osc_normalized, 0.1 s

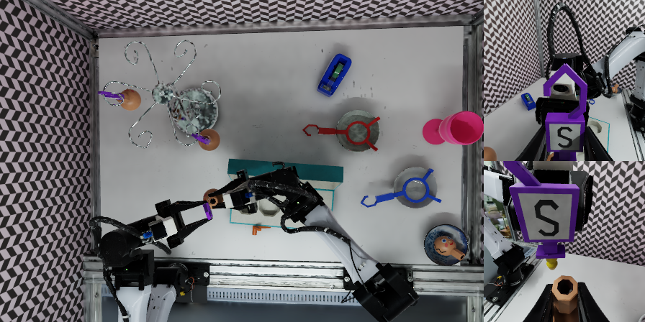R 266 139 256, -28 96 -1, 96 28 2, 23. L 250 154 325, 33 -94 -1, -94 -33 2, 31. Camera 377 -4 1071, -2 10 -99, -1 -100 -10

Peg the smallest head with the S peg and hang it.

[-0.003, 0.008, -0.004, -0.003, 0.002, 0.003, 0.65, 0.000, 0.000, 0.000, 0.000, 0.000, 0.000, 1.00]
